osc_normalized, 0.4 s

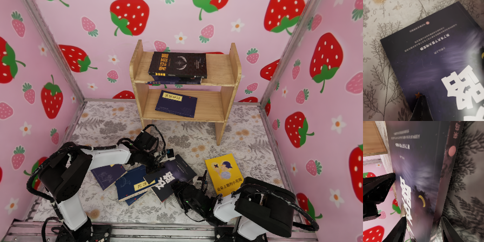R 177 -42 30, 56 61 -56, -45 -34 -83, 49. L 283 23 36, 11 -52 -84, -98 -20 0, 0. Camera -120 -62 872, 64 0 -77, 1 -100 1

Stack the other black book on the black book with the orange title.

[0.031, -0.008, 0.048, -0.003, -0.044, -0.014, -0.04, 0.000, 0.000, 0.000, 0.000, 0.000, 0.000, 1.00]
